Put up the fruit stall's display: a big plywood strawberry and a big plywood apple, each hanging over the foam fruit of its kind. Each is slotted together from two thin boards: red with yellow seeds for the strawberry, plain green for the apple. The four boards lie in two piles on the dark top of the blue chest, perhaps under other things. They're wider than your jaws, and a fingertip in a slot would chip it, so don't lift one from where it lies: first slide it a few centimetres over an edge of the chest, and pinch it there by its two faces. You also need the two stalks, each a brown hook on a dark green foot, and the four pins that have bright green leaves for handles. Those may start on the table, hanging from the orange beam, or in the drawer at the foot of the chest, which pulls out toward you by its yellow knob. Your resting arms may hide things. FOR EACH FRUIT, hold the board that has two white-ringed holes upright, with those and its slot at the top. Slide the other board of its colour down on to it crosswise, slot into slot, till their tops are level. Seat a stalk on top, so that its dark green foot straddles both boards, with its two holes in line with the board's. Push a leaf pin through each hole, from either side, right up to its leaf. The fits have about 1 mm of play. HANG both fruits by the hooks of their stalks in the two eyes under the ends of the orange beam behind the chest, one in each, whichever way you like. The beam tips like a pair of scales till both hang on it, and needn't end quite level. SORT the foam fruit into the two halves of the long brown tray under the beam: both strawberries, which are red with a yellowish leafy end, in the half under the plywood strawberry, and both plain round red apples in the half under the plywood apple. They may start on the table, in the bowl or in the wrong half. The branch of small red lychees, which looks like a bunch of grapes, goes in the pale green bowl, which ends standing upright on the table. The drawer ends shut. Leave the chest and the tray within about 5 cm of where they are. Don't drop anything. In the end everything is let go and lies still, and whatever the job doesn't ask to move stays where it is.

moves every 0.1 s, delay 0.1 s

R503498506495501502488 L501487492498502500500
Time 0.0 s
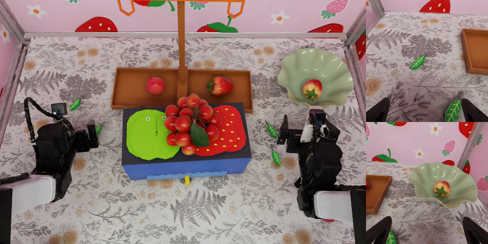C565 R583691343513526596599489490096 L422703344491552585599501510096

R506496512490502503488 L502475484497504500500
R508491517487503504494 L503462478496506500500
R508493513489503504500 L502469483497505500500
R508503509485504506500 L503475481493506500500
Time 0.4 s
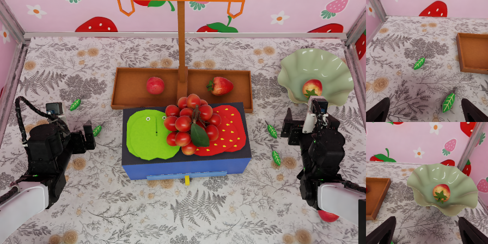C565 R585686349514532594599489490085 L422693339493551586600502508096

R508510507482504507500 L504477478490507500500
R510503512482505507500 L505468475491508500500
R508500509486504506500 L504470481494507500500
R507503507485504506500 L505473479493508500500
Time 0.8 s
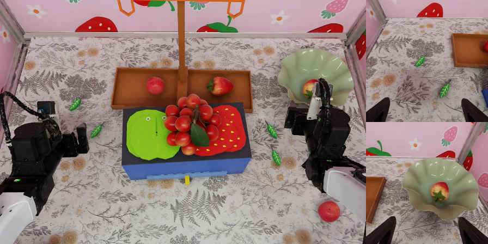C565 R587686353515546588599492488085 L422683334497555583600502503096

R508509506483504507500 L505477475491508500500
R509507510481505507500 L506468472491509500500
R508506507485505506500 L506470479495507500500
R507508506484505506500 L506470478494508499500
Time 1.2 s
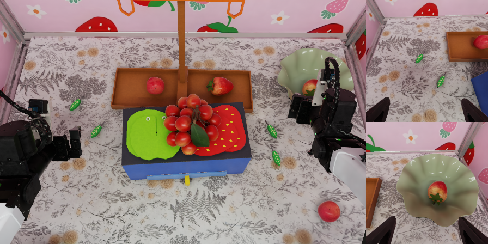C565 R590685358515558580599494485085 L422674328501560580600503497096

R508511505483505507500 L506473475492508499500
R510508510482506507500 L506465472492508499500
R507506505486505506500 L507469477495507500500
R506507503485505506500 L507470475495508499500
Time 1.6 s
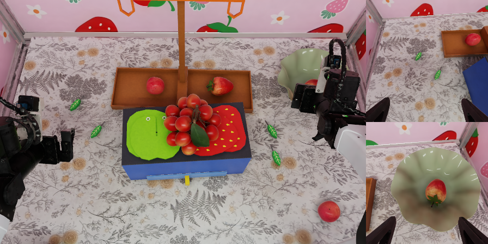C565 R592686362516568571598496482085 L423664322505564577600503492096

R507510503483505507500 L506473472492508499500
R509509508482506507500 L506465470492509499500
R507508504485506506500 L507470476495508499500
R508510503482507507500 L508486483496507499500
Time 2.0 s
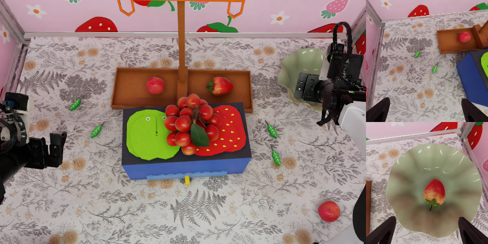C565 R595687367515578561598498479085 L423653316508567574599503486096

R510512506477508508500 L507501488495505499500
R513513511475509509500 L506502492497503499500
R511516505475508509500 L504498496499502499500
R507518495476507508500 L504496498
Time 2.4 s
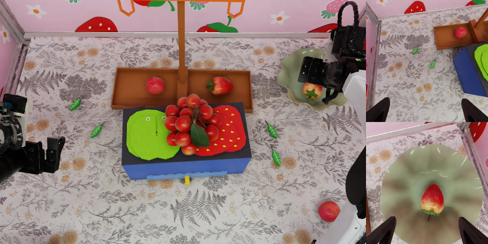C565 R599688376513587547596500473085 L424655313510571570599502484096

R502516487480505507500 L503495499
R501513486483505506500 L503495499
R501511487485505505500 L502494500
R503509493486505504500 L501495501
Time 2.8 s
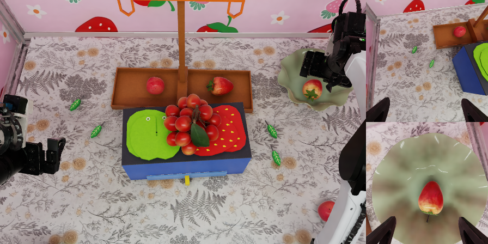C565 R599690376511593535595500470085 L424654313510571570599502484096

R504510494486505504500 L501497500
R504511492486505504500
R504512490486505505500
R503511488487505504500
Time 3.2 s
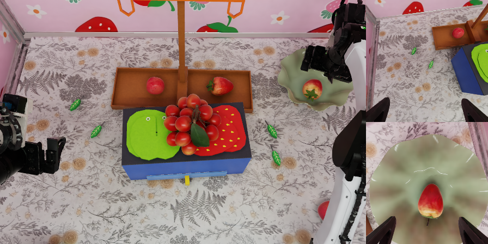C565 R601691379509596528594500467085 L424654313511570570599501483096

R501509486489504504500
R499508484491503503500
R499506485493502502500
R500505489494502502500
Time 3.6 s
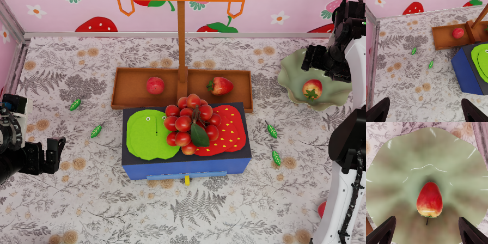C565 R601692379508597523594500465085 L424653313511570570599501483096

R500505490495502502500
R500504492496502501500
R500504495497501501500
R500503497
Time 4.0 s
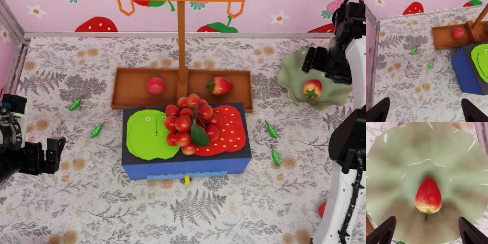C565 R601693376507598519593500464085 L424653313511570570599501483096

R500502499
hold
R501499502
R501498502
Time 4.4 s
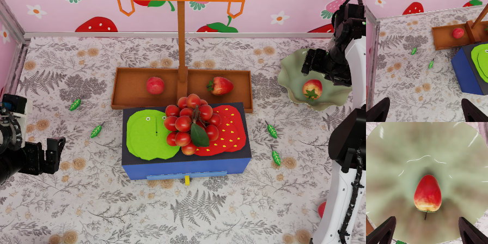C565 R601694376507598517593500464085 L424653313511570570599501483096

hold
hold
hold
hold
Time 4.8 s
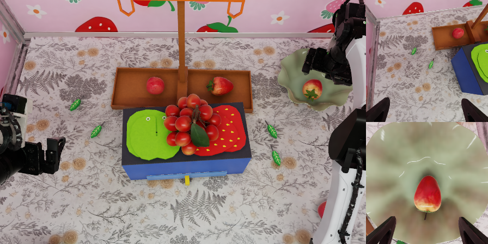C565 R601693376507598518593500464085 L424653313511570570599501483096

hold
R500514500
R501525500
R501526500
R501518503503500499500
R502509509506500498500
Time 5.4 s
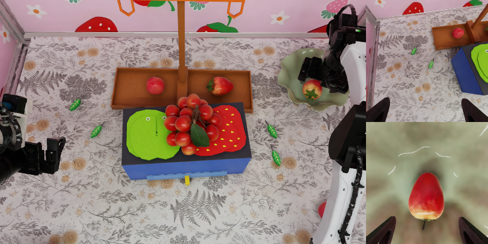C565 R601703374506599514593499463085 L424653313511570570599501483096

R502509507505500499500
R502503507505500499500
R502502506505500499500
R502503504504500499500
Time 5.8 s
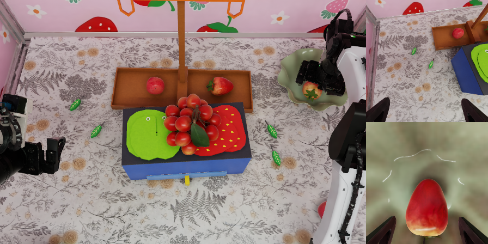C565 R601708376506599516593500463085 L424653313511570570599501483096

R501504502503500499500
R501502503503500499500
R501502503503500499500
R501503503
